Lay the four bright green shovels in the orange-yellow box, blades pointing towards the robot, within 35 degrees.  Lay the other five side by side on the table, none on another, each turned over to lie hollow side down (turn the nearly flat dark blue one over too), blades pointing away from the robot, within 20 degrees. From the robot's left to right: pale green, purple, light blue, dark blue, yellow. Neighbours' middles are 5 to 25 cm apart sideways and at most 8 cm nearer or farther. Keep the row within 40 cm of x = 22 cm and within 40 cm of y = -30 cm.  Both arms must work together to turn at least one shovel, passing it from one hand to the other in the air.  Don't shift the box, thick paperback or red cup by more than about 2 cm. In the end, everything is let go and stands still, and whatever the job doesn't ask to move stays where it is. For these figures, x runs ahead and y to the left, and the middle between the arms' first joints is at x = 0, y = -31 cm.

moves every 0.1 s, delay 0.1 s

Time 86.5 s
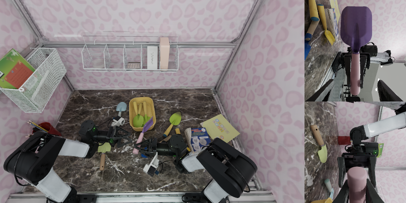C551 R478659311400501507499400501024 L473658322600500493500400500069

L526501496500497500500
L533501499500494500500
L532501501500494500500
L527501506500494500500
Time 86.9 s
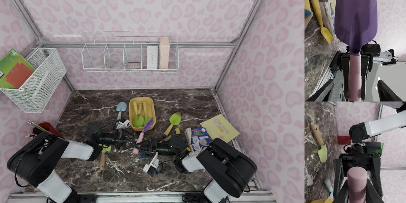C551 R478659311400501508499400501024 L483658318600500491500400500069

L516502511500495500500
L508502513500495500500
L503505511499496501500
L502506509499497501500
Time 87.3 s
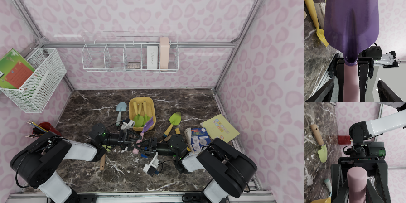C551 R478659311400501508499400501024 L486657318600499494499400499069

L502506508499498501460
L502506507499498501460
L502505506499498501460
L501503504499499500470
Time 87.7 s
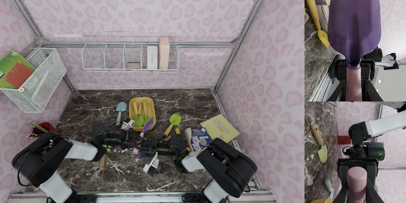C551 R478658311400501508499400501024 L487658320600500495500400500023

L501500502500499500478
L501500502500499500479
L500500502500499500479
L500500502
